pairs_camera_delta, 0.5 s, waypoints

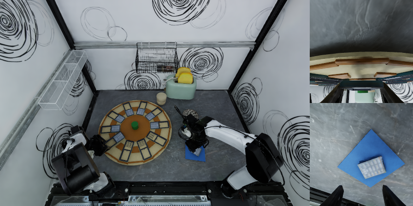R 230 257 833, 3 64 76, 83 -44 34, 62. L -294 256 862, 39 27 88, -65 -59 47, 54. Camera 885, 0 -64 -77

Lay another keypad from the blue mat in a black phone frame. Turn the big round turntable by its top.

R: position x=+21 y=+9 z=+20 rotation rx=-0.4 ry=-14.7 rz=-14.9 grip=+1 | L: position x=-6 y=+5 z=+9 rotation rx=+0.3 ry=-1.6 rz=+0.7 grip=-11
